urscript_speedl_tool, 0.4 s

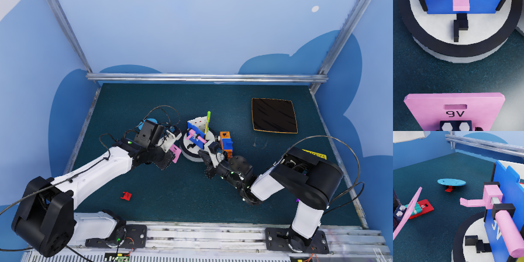R 15 733 401, -72 17 68, 69 1 73, 0. L -103 739 395, 37 85 38, 75 -2 -67, 21. Camera 847, 0 82 57, 100 0 0

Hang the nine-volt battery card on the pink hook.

speedl(in_tool([0.000, 0.000, 0.000, 0.00, 0.00, 0.00]), a=5) # right
rq_move(255) # right
speedl(in_tool([0.026, 0.018, 0.016, -0.02, 0.10, 0.06]), a=5) # left
rq_move(231) # left
